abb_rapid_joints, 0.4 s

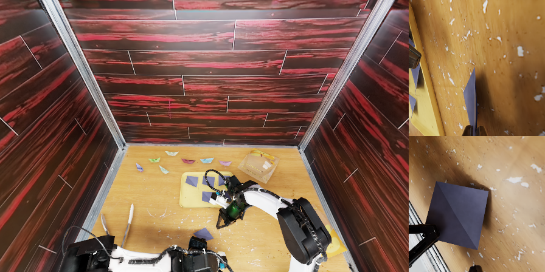R joints 30 107 67 -51 -43 -7, 214 -43 62, -38 57 -73, 46 -57 -68, 0. L joints -80 86 36 -10 -39 36, 154 23 51, 67 -26 -69, -68 15 -71, 2. Camera -57 -1 888, 70 4 -71, 4 -100 -1
T_ROB_R: MoveAbsJ [29.9,107.2,67.2,-51.0,-43.0,-7.1], vmax, fine, tool0;
T_ROB_R: g_MoveTo 0.0;
T_ROB_L: MoveAbsJ [-80.0,86.0,35.9,-10.5,-38.7,35.8], vmax, fine, tool0;
T_ROB_L: g_MoveTo 2.0;

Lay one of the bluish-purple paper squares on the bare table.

T_ROB_R: MoveAbsJ [30.6,109.1,67.4,-48.4,-44.4,-5.2], vmax, fine, tool0;
T_ROB_L: MoveAbsJ [-80.5,87.4,34.3,-6.8,-41.1,33.7], vmax, fine, tool0;
T_ROB_L: g_MoveTo 0.1;
